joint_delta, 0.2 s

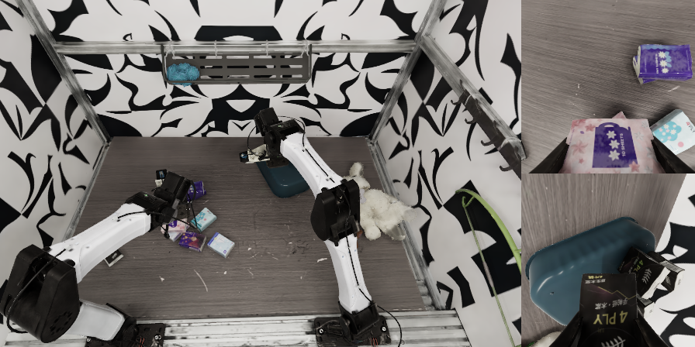R joints 25 132 131 -64 15 -77, 512 -121 150, 47 -7 -88, 88 15 45, 37. L joints -27 85 58 -38 -26 -33, 335 220 116, 54 23 -81, 25 -96 -10, 64. Camera -117 -31 879, 61 -4 -79, -4 -100 2

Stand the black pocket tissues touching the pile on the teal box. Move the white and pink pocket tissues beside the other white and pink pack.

R495524534431604393494 L446461404658358455494
